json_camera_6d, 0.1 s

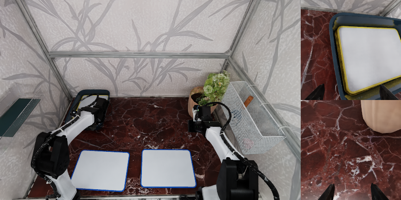R 256 154 890, -2 14 99, 100 1 2, 49. L -371 120 893, -61 17 77, 19 -92 35, 69. Camera 888, 2 -69 -73
{"right": {"position": [0.256, 0.154, 0.890], "rotation": [0.003, -0.990, 0.141, 1.000, 0.006, 0.020], "gripper": 0.049}, "left": {"position": [-0.371, 0.120, 0.893], "rotation": [-0.765, -0.366, -0.531, 0.194, -0.916, 0.351], "gripper": 0.069}}

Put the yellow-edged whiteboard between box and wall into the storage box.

{"right": {"position": [0.256, 0.154, 0.890], "rotation": [0.003, -0.990, 0.142, 1.000, 0.006, 0.020], "gripper": 0.050}, "left": {"position": [-0.366, 0.129, 0.863], "rotation": [-0.728, -0.555, -0.402, 0.433, -0.827, 0.359], "gripper": 0.070}}
